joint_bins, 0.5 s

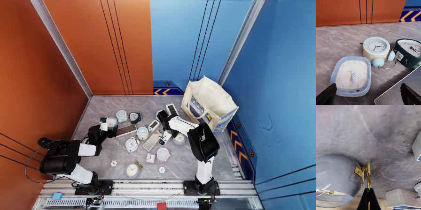R joints 32 108 72 -48 19 -109, 335 -164 54, 26 -23 -94, 65 76 -1, 3. L joints 2 90 18 49 10 3, 373 284 82, 91 -15 -40, -16 -99 2, 94. Camera -120 -59 901, 65 0 -76, 0 -100 0

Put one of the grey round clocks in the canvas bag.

123 108 170 69 121 131 0 128 128 128 128 128 128 255
